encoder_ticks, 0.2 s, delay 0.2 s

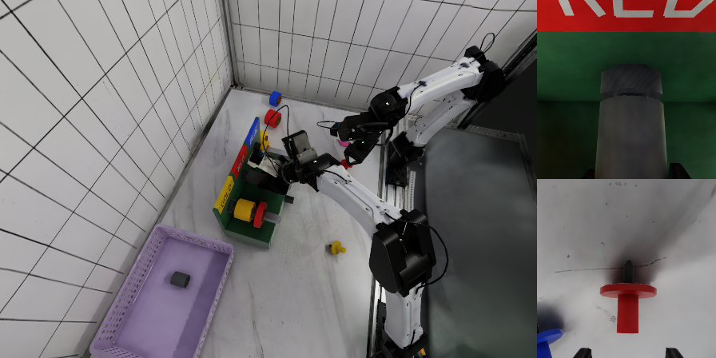R joints 28 71 47 -63 4 52, 179 -221 77, 8 -2 -100, -40 -92 -1, 46. L joints -45 123 103 -33 -30 -35, 447 -21 128, 71 -2 -70, -2 -100 1, 38. Camera 317 346 798, 15 -48 -86, -96 -28 -1
2368,2855,2587,1332,2088,2635,46,1537,3452,3215,1667,1708,1655,38

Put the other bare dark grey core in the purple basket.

2368,2855,2587,1332,2088,2635,46,1481,3366,3122,1673,1665,1595,0
